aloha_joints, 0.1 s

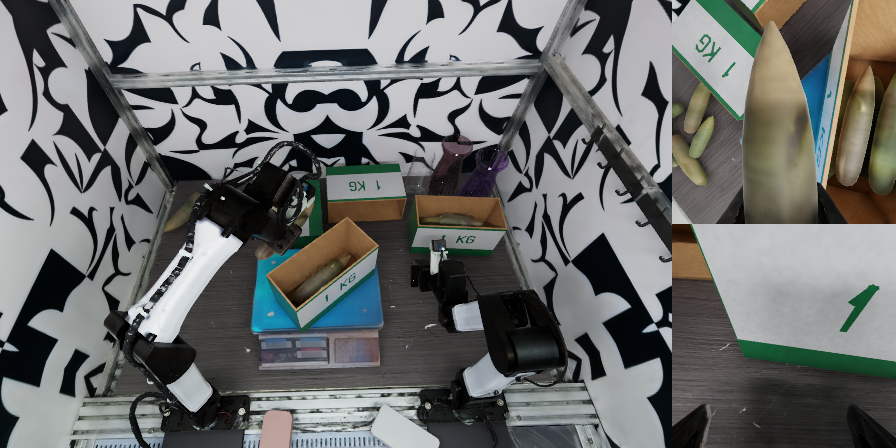R joints 4 91 19 40 3 -2, 364 -286 52, 85 1 -52, 5 -100 6, 91. L joints -36 98 115 -80 -8 11, 318 100 302, 41 -15 -90, -66 -73 -18, 38. Camera -117 -9 959, 57 -1 -82, -3 -100 -1
[-0.623, 1.711, 2.013, -1.402, -0.133, 0.195, 0.41, 0.067, 1.595, 0.331, 0.706, 0.047, -0.030, 1.00]

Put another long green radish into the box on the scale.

[-0.814, 1.789, 2.080, -1.431, -0.220, 0.066, 0.00, 0.067, 1.595, 0.331, 0.706, 0.047, -0.030, 1.00]
